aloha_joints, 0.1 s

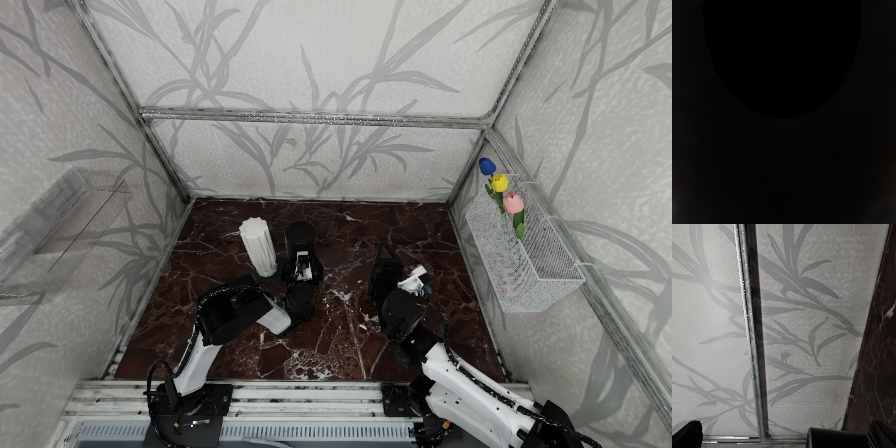R joints 40 50 23 27 38 90, 297 -187 260, 100 4 0, 0 1 -100, 93. L joints -53 126 48 77 -62 4, 384 42 100, 99 16 -1, 15 -98 -8, 86. Camera -86 -54 865, 63 -2 -78, 0 -100 3
[-0.919, 2.196, 0.844, 1.342, -1.074, 0.067, 0.92, 0.706, 0.866, 0.397, 0.468, 0.663, 1.573, 1.00]

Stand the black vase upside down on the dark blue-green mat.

[-0.917, 2.231, 0.822, 1.459, -1.072, 0.036, 0.64, 0.706, 0.866, 0.397, 0.468, 0.663, 1.573, 1.00]
